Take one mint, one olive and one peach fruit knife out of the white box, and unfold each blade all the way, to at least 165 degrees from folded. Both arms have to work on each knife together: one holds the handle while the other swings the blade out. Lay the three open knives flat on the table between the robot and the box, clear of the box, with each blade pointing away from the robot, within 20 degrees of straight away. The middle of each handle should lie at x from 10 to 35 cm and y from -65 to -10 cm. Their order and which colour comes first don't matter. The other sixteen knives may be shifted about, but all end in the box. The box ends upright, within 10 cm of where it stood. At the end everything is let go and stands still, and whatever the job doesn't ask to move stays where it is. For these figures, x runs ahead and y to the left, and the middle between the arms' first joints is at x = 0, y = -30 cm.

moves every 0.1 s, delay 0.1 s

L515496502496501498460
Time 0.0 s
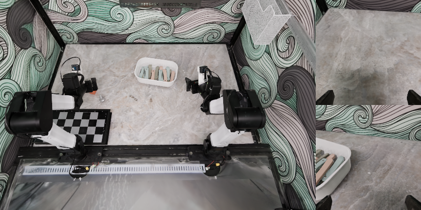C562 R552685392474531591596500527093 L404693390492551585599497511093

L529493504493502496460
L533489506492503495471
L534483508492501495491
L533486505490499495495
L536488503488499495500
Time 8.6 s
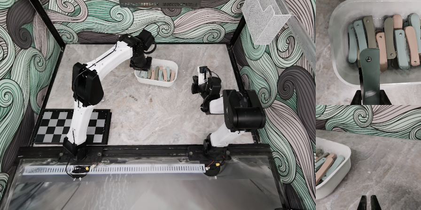C562 R552686391474534590596501527006 L483682392515596524593494463022

R466483479477482504500 L507494460508563498490
R449477468466474508500 L508490463511564495490
R440487457456470510500 L508487465514565493490
R436508443444468511500 L508486465516565491490
R436519433438468511500 L507488465518565489490
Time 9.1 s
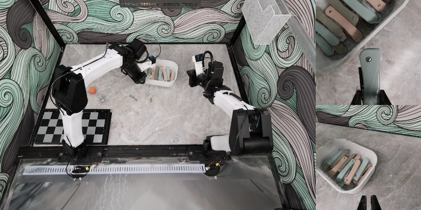C562 R534671386447556564583522551006 L482682375531594511541497409022

R436519428436470512500 L507490464519565488490
R438513426436472512500 L506490463521564486490
R439504426437476511500 L507490462523563484490
R440495427438479510500 L506490461524563482490
R441490429438483508500 L506489462526560480490
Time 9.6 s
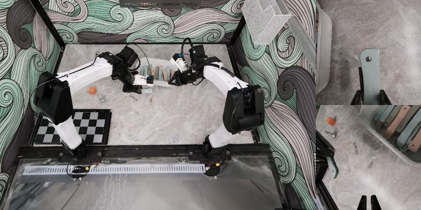C562 R512674369431572501564560547006 L480681361545589500476513404022

R443486431438486506500 L506490462526558479490
R453488440447491504500 L506491467524550480490
R461489448457495502500 L507491472521542481490
R475491460470499501500 L508491482515529485490
R481492473481501502500 L507492489509518489490
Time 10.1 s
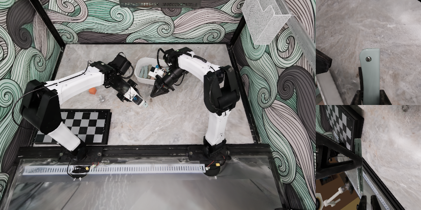C562 R493675350433559455558579518006 L480681350558581491433540437022

R489493485487502502500 L506493494505510492490
R494495490490502501500 L504495495503506494490
R497496492492501501500 L503495496501504495490
R497496492493501501500 L503496495500502495490
R497496492493500502500 L502496496500501496490
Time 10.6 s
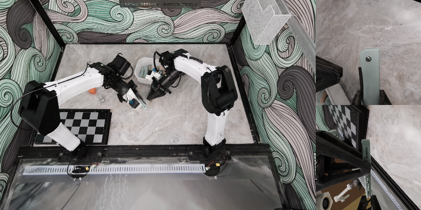C562 R491674349433557453558580513006 L482680349561579490430546445022

R497496492493500502500 L501497497
R498497492494500501500 L501498499
R499499493495500500500
R500501496496500499500
R501502498
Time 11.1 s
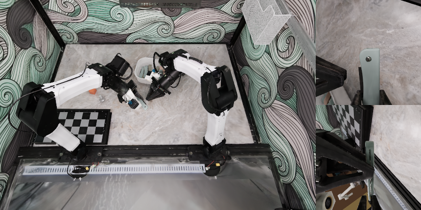C562 R490673347431553451557582509006 L482679349563577490431549446022

R501502499
hold
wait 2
R498502500502498501500
R496504499503496502500
R496504499503496502500
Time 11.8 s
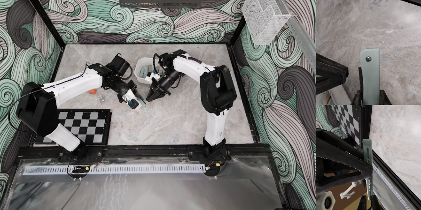C562 R490673346432553449557582508006 L482679348563577490431549446022

R495505499503496502500
R494503499502497501500
R495502500502497501500
R496501502503498502500
R498500504503499502500
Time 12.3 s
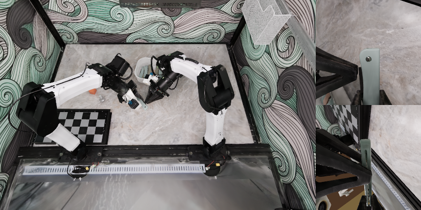C562 R489676345434553446558581509006 L482679348563577490432548446022

R498498504503499502500
R498498504504499502500
R498498504504499502500
R498498504503499502500
R498498504503499502500
R499499503
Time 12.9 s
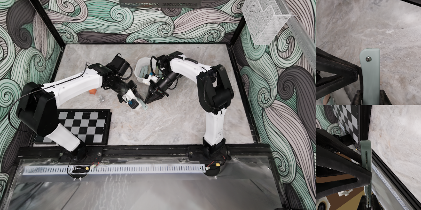C562 R488675345434553447556582511006 L482679348563577490432548445022

hold
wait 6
R500501500
R499502499499500499500
R498503498
R497503497
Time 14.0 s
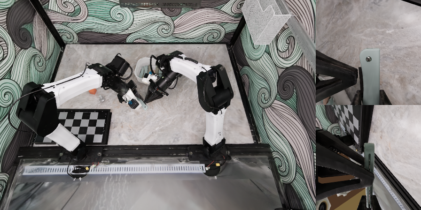C562 R488675346434553447555582513006 L482679349563577490432548445022

R496503496499499499500
R496504495498498498500
R497504495498498498500
R498502496
R499499497
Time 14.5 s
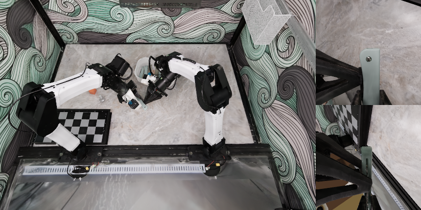C562 R487677345434553446556582513006 L482679348562578490431548445022

R499498497
R499498497
R499499496
R500499497
R501500497
R501500498
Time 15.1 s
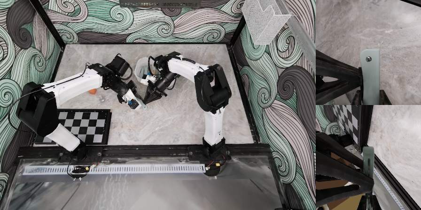C562 R487676345435553445556582513006 L482679348562578490431548445022

L501499501
L501499501
L501499501
L501499501
hold
hold
hold
L501499501
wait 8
R500500500500500500494
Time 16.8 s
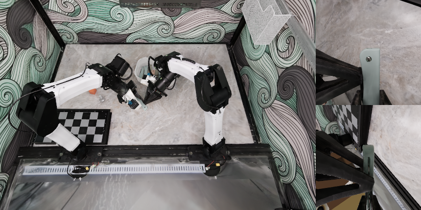C562 R487676345435553445556582513006 L482679348562578490431548445022

R500500500500500500494
L501499501
L501499501
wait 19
L501499501500500500524
L501499501500500500524
L501500500500500500520
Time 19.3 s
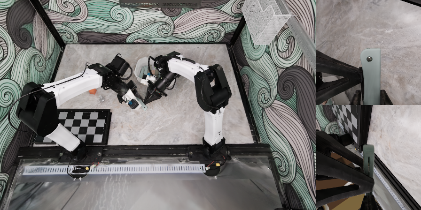C562 R487676344435553445557582512001 L483678350564576492432551447044

L496504495497500502500
L496504494497500502500
L496504494497500502500
L493506500498494504500
L490507505499488505500
L488508508500484507500
L486508510501483507500
